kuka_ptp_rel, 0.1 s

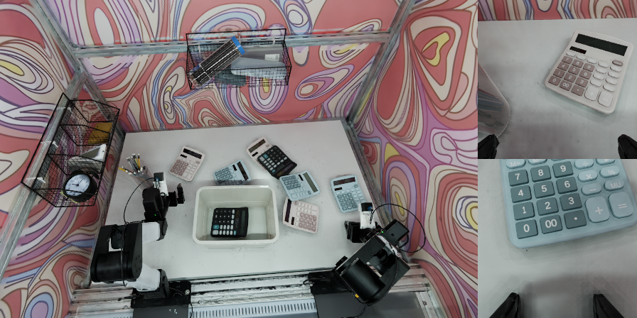R joints -57 68 12 -6 -35 -44, 195 -425 15, 69 -1 -72, -6 -100 -4, 55. L joints 0 89 21 42 1 2, 382 304 79, 90 0 -44, -1 -100 -2, 95. Camera -128 24 997, 56 -2 -83, -6 -100 -2

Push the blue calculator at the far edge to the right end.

R: PTP_REL {A1 0.11, A2 0.56, A3 0.04, A4 0.47, A5 0.12, A6 -0.18}
R: GRIP(56.1)
